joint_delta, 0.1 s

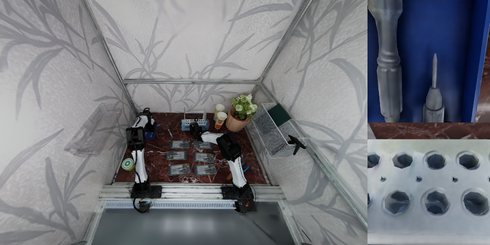R joints 34 128 83 3 25 21, 508 -46 52, 79 2 -61, 3 -100 0, 58. L joints 7 136 112 -58 1 9, 488 359 25, 14 -1 -99, -4 -100 0, 23. Camera -111 53 895, 63 1 -77, 1 -100 0

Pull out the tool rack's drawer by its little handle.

R498505497498495502501 L499503492501499503490
